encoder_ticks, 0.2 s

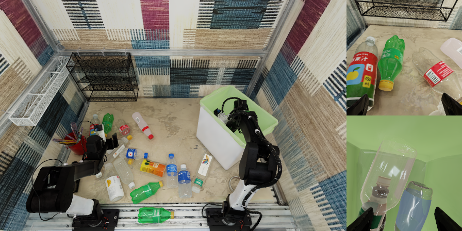R joints -9 102 82 -49 -10 -50, 411 -344 115, 35 11 -93, 64 -75 16, 82. L joints 1 85 24 36 -3 -4, 388 320 90, 90 8 -43, 10 -99 2, 93. Camera -107 -49 914, 61 -1 -79, -1 -100 0
1948,3209,2978,1493,1938,1478,82,2059,3013,2321,2459,2008,2006,93

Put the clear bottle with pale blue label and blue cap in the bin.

1936,3116,2996,1423,1819,1421,83,2017,2869,2366,2220,1965,1959,93
